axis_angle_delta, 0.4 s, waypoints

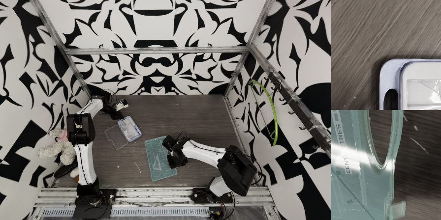R 151 -115 45, -4 9 -99, 26 -96 -10, 32. L 497 253 50, 21 -41 -89, -82 -57 8, 21. Camera -117 -59 889, 62 0 -78, -1 -100 0

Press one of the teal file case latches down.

right position: 0.0 0.0 -1.4; rotation: -0.34 0.86 -0.38 0.3; gripper: 3.2
left position: 0.1 0.0 0.2; rotation: 0.20 -0.98 -0.10 0.5; gripper: 2.1
